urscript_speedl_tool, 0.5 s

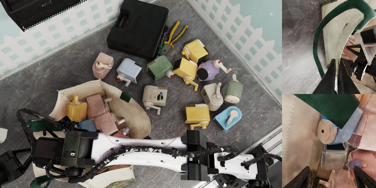R -152 709 75, -10 99 13, 77 0 63, 76. L -288 632 66, 53 61 59, 67 -72 15, 3. Camera 820, 0 94 35, 100 0 0

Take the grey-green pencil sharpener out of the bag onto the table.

speedl(in_tool([-0.006, 0.005, 0.054, -0.04, 0.00, 0.08]), a=5) # right
rq_move(49) # right
speedl(in_tool([0.000, 0.000, 0.000, 0.00, 0.00, 0.00]), a=5) # left
rq_move(255) # left
